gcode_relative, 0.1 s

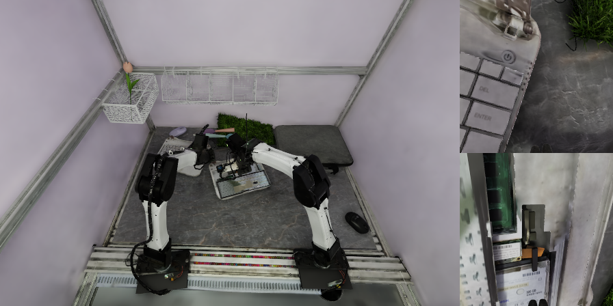R 392 -5 86, 35 10 -93, 89 27 36, 0. L 487 149 46, 58 -19 -79, 4 -96 26, 0. Camera -139 49 858, 63 -1 -78, -2 -100 0

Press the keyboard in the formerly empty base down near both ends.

T1 G91 G1 X1.1 Y-0.5 Z-2.4 A0.2 B-0.1 C0.0 S0.0
T2 G91 G1 X0.5 Y1.1 Z-0.2 A-0.1 B0.1 C0.1 S0.0
